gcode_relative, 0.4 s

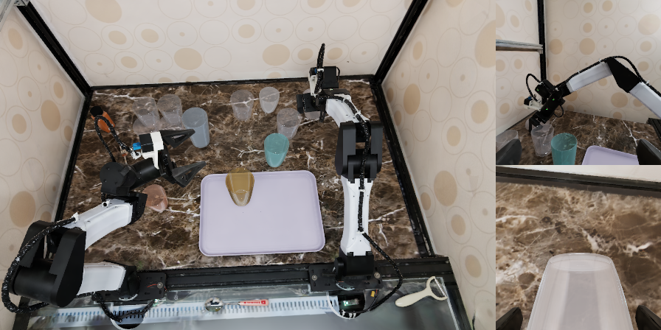R 615 -292 34, 59 6 -80, 12 -99 1, 93. L 281 85 300, 30 -93 23, -95 -31 0, 93. Camera -101 -38 942, 46 -1 -89, -4 -100 -1

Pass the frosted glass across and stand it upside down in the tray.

T1 G91 G1 X0.2 Y2.1 Z0.4 A-0.1 B-0.3 C0.4 S34.2
T2 G91 G1 X0.0 Y0.0 Z0.0 A0.0 B0.0 C0.0 S93.2
